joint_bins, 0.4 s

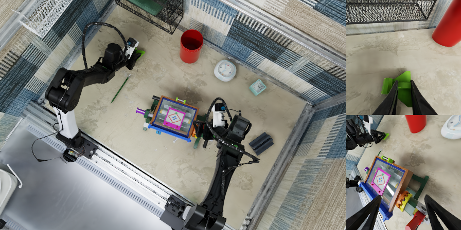R joints 7 95 79 -50 -39 -17, 366 -157 184, 23 66 -72, 58 -68 -44, 87. L joints 4 118 59 25 14 7, 518 299 41, 81 -19 -56, -20 -98 4, 23. Camera 163 -126 1189, 16 9 -98, 53 -85 0

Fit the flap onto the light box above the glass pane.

128 128 128 128 128 128 248 114 124 150 85 149 129 0
